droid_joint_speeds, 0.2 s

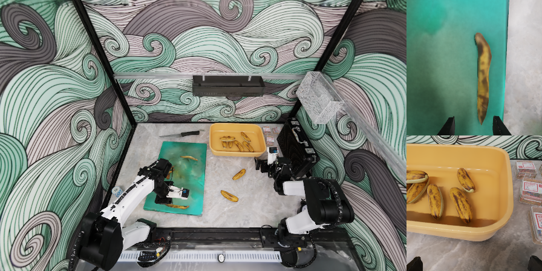R joints -1 89 21 43 -9 -2, 384 -287 88, 91 14 -39, 13 -99 -3, 93. L joints -17 68 42 -63 14 79, 154 215 80, -3 -24 -97, -99 12 0, 33. Camera -134 62 892, 65 0 -76, 0 -100 0

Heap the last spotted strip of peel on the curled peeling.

[0.00, 0.00, 0.00, 0.00, 0.00, 0.00, 0.00, -0.11, -0.07, -0.03, -0.03, -0.03, -0.05, 0.63]
